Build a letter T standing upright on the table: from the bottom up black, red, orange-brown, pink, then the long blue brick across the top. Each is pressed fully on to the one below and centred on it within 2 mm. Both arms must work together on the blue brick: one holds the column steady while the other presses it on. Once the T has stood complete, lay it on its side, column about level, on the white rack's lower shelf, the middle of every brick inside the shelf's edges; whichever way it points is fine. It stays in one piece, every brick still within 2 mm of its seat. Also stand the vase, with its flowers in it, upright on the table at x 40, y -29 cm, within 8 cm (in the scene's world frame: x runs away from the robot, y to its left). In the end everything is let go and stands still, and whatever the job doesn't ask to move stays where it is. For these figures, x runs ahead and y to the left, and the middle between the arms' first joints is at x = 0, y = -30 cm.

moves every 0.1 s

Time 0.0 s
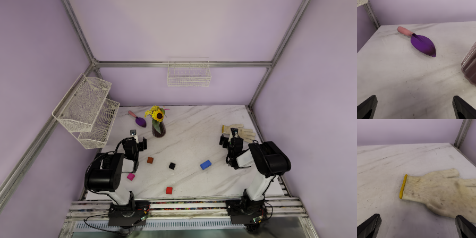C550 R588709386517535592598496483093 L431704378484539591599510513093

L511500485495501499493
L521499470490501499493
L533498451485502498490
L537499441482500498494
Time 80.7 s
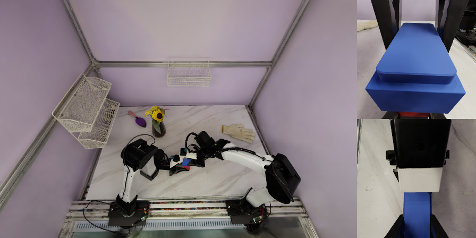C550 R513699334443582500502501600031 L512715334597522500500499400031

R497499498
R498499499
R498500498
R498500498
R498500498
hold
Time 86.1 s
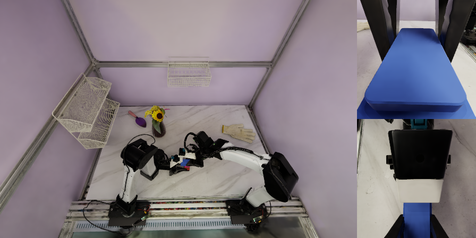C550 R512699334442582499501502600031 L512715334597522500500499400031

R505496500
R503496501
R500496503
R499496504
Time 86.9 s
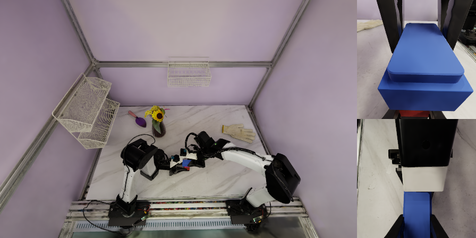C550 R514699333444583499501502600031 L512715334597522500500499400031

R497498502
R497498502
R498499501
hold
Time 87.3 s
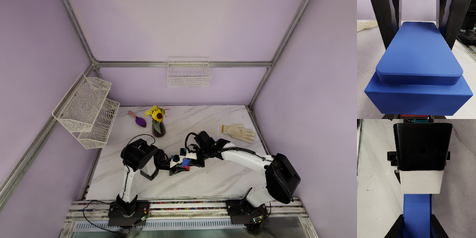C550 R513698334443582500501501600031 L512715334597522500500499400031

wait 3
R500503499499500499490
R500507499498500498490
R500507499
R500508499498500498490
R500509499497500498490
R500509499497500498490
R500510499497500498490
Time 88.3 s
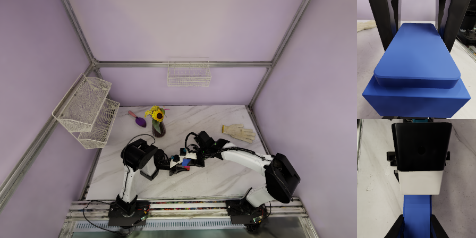C550 R513699334443582500501501600031 L512715334597522500500499400031

R500510499497500498490
R499510499497500497490
R499512498496500497490
R499514498496500497490
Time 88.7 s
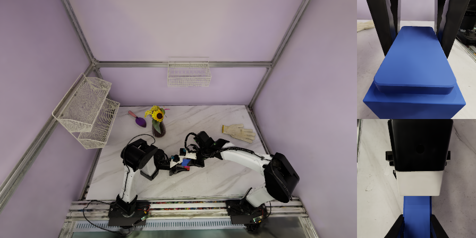C550 R513699334443582500501501600031 L512715334597522500500499400031

R500514498496500496490
R500514498496500496490
R502514497496501495490
R503514497496501495490
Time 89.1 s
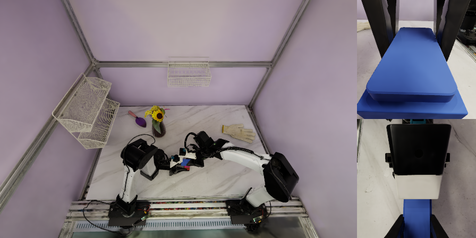C550 R512699334442582499500501600031 L512715334597522500500499400031

R503514497496501495490
R504514498496501495490
R504514498496501495490
R505513498497501495490
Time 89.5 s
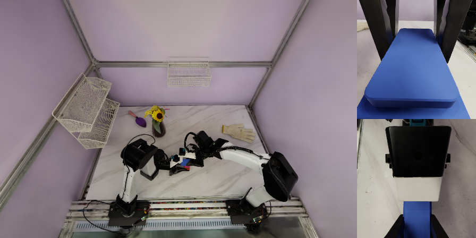C550 R512699334443582498500502600031 L512715334597522500500499400031

R505513498497501495490
R505513498497501495490
R505513498497501495490
R505513498497501495490
R505513498497501495490
R505513498497501495490
R505513498497501496490
R504503498500501498490
R504494499502501500490
R503494498
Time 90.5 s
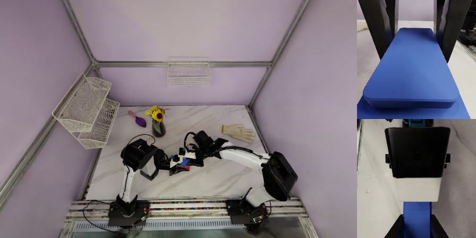C550 R512699334443582498500502600031 L512715334597522500500499400031

R504495499
R504496498
R505496498
R504496497
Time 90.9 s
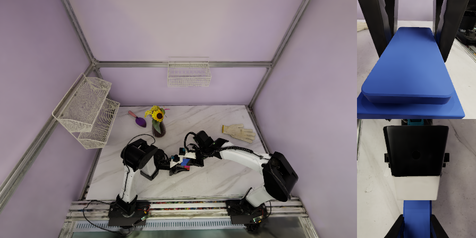C550 R512699335443582499501502600031 L512715334597522500500499400031

R504496497
R503496497
R503496497
R502496498
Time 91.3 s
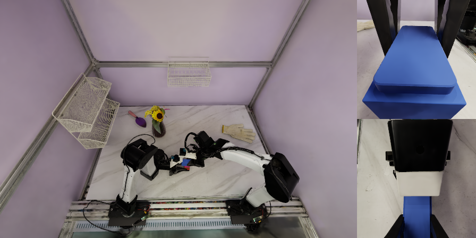C550 R513699334444583499501501600031 L512715334597522500500499400031

R500496499
R500497500
hold
hold
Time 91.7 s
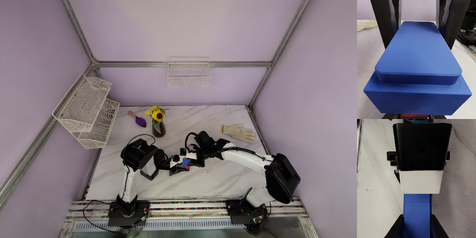C550 R513698334443582500501501600031 L512715334597522500500499400031

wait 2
R499503500499500500490
R499506500498500499490
R499507499
R500508499
R500508500
R499508500498500498490
R498508500
R498509501
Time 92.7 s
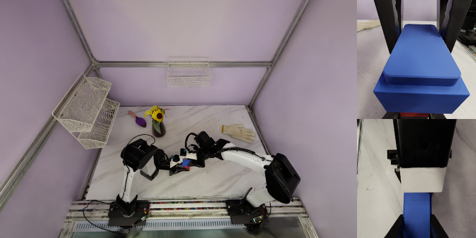C550 R513699333444583499501501600031 L512715334597522500500499400031

R498509502498501498490
R498511501497501498490
R498513501497501497490
R498514502497501497490
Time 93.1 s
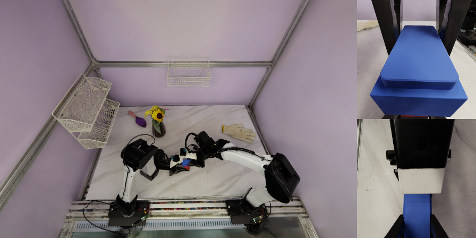C550 R513699334443582500502502600031 L512715334597522500500499400031

R499514501496500497490
R500514500496500496490
R501514500496500496490
R502514499497500496490
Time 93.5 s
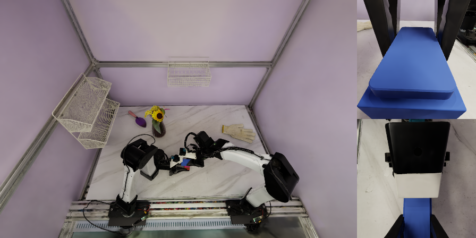C550 R512699334443582499501502600031 L512715334597522500500499400031

R502514499497500496490
R503514498497500495490
R505513498497501495490
R505513498497501495490
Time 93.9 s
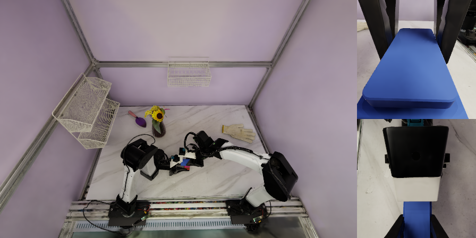C550 R512699334443582499501503600031 L512715334597522500500499400031

R505513498498501495490
R505513498498501495490
R505513498498501495490
R505513498498501495490
R505513498498501495490
R505513498498501495490
R504503499500501498490
R504493500502501500490
R504494500
R504494499
R504495499
R504496499
R504496500
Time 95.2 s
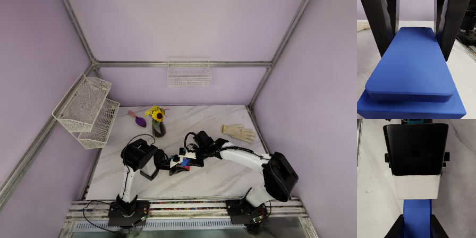C550 R512699334443582499502502600031 L512715334597522500500499400031

R503496499
R503496499
R503496498
R503496499
R502496499
R500496500
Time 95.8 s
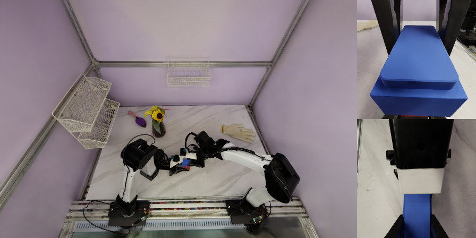C550 R513699334444583499502502600031 L512715334597522500500499400031

R499496501
R498496501
R498496501
R498497501
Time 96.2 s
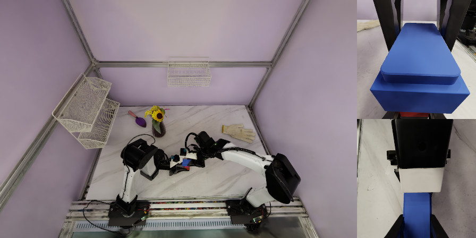C550 R513699334444583500502502600031 L512715334597522500500499400031

R498498501
R498498501
R498498501
R498499501
R498498501
R498499501
R499499502
R499499501
hold
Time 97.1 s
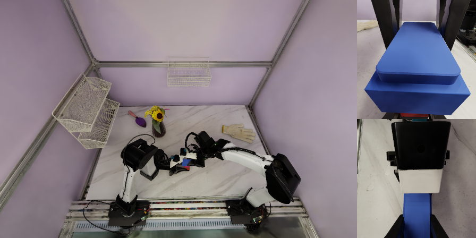C550 R513699334443582500502501600031 L512715334597522500500499400031

hold
R499503500499500499490
R500506500
R500506500
R500507500498500498490
R501508499498500498490
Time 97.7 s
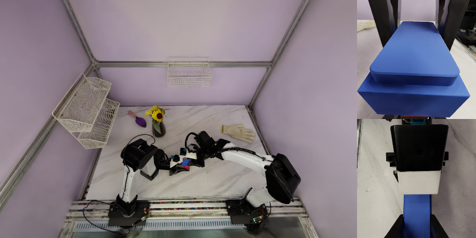C550 R513698334443582500502501600031 L512715334597522500500499400031

R501509499497500498490
R500509499497500497490
R500511499497500497490
R499510499497500497490
R500511500497500497490
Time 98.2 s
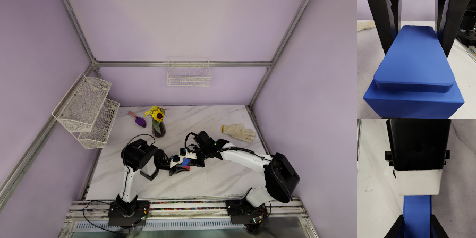C550 R513699334443582500502501600031 L512715334597522500500499400031

R500513500496500496490
R501514499496500496490
R501514498496500496490
R503514498497500495490
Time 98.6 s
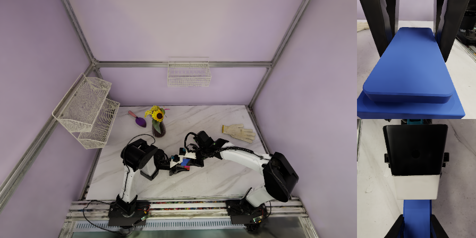C550 R512699334443582499502502600031 L512715334597522500500499400031

R504514498497500495490
R504514498497500495490
R504514498497501495490
R504514498497501495490
R505514498497501495490
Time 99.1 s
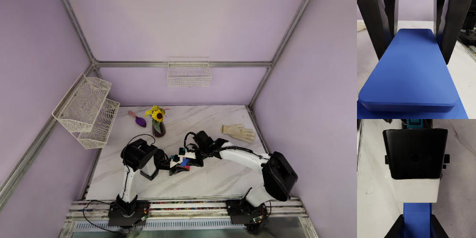C550 R511699334442582498501503600031 L512715334597522500500499400031

R506514498498501495490
R506514498498501495490
R507514498498501494490
R507514498498501494490
R507513498498501495490
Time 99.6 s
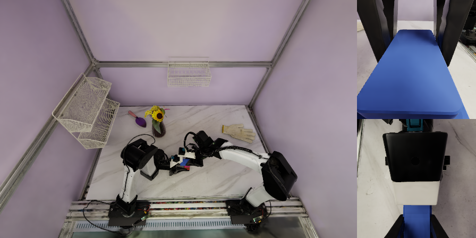C550 R511699334442581498501503600031 L512715334597522500500499400031

R507513498498501495490
R507513497498501494490
R507503498500501497490
R506493499503501499490
R506494499503501499490
R506494499
R506495498
R506496497
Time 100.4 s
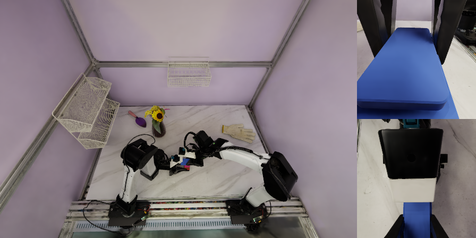C550 R512699335443582500502502600031 L512715334597522500500499400031

R506496497
R505496497
R505496497
R505496497
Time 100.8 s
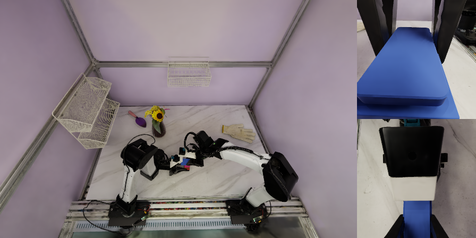C550 R512699335443582500502501600031 L512715334597522500500499400031

R505496497
R504496498
R501496499
R499496500
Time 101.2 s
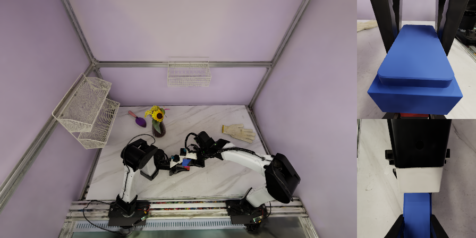C550 R513699334444583500502501600031 L512715334597522500500499400031

R498496501
R498496501
R498497501
R498497501
R498498501
R498498501
R498498501
R498498501
R498498501
R498498500
R498498500
R498498501
R498498501
R499502501499500500490
R499505500498500499490
R499505500
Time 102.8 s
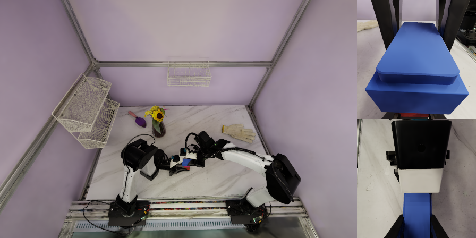C550 R513699334443582500502501600031 L512715334597522500500499400031

R499506500
R499507500
R499508501498500498490
R499508500497500498490
R499509500497500498490
R499508500497500498490
R499511500497500497490
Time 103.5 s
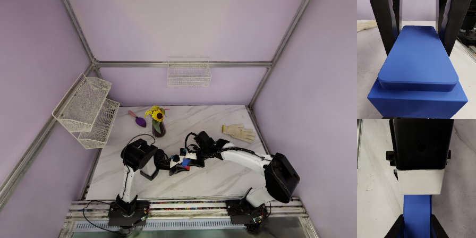C550 R513699334443582499501502600031 L512715334597522500500499400031

R499513500496500496490
R500514500497501496490
R502514500497501496490
R504514498497501496490
